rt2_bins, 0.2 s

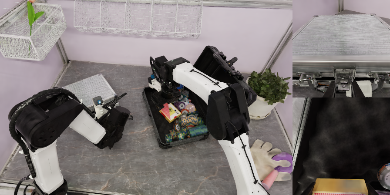R 418 -27 64, 11 8 -99, 66 -75 1, 64. L 353 254 59, 76 57 -32, 60 -80 -2, 22. Camera -119 0 721, 66 7 -75, 10 -99 0

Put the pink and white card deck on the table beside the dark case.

0 106 134 140 130 126 124 109 131 129 147 118 142 126 247
